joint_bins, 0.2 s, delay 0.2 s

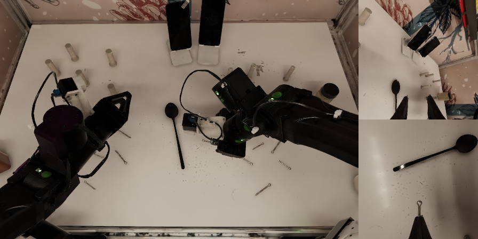R joints 40 93 64 -42 -11 -40, 245 -55 100, 11 33 -94, 99 -15 6, 2. L joints -24 56 22 18 0 -58, 312 162 192, 87 -40 -30, 2 -59 81, 25. Camera 9 30 700, 44 1 -90, 1 -100 -1

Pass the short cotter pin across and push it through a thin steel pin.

124 138 143 135 115 79 0 103 137 126 139 128 128 68
